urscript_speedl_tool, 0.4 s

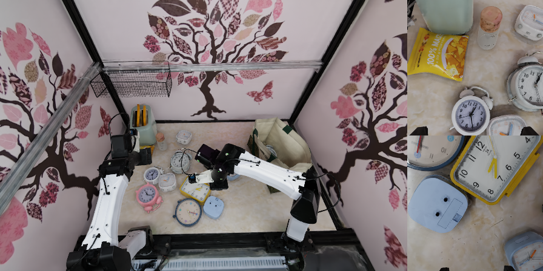R 42 701 316, -13 99 9, -11 -10 99, 41. L -281 641 427, -6 72 69, 100 0 8, 70. Camera 891, 0 77 64, 100 1 0

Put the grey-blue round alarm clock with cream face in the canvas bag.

speedl(in_tool([0.090, -0.044, 0.063, 0.09, 0.03, -0.13]), a=5) # right
rq_move(137) # right
speedl(in_tool([0.000, 0.000, 0.000, 0.00, 0.00, 0.00]), a=5) # left
rq_move(57) # left
